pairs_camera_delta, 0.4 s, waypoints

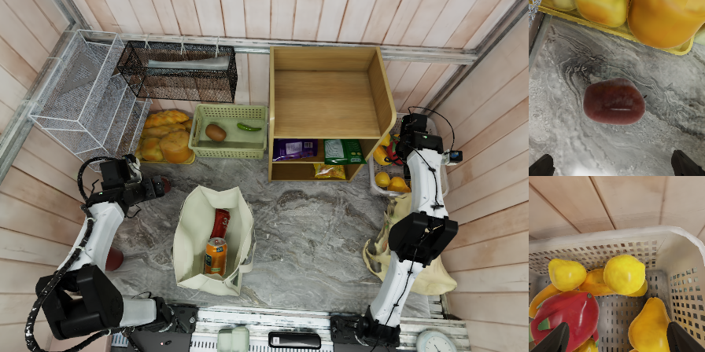R 523 -33 870, 65 24 72, -13 97 -20, 77. L -388 42 873, -4 -8 100, 97 -25 2, 92. Camera 930, 0 -42 -91

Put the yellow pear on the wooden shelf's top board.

R: position x=+12 y=+15 z=+28 rotation rx=-3.5 ry=+2.4 rz=+2.1 grip=-1 | L: position x=+0 y=+0 z=+0 rotation rx=+0.0 ry=+0.0 rz=+0.0 grip=+1
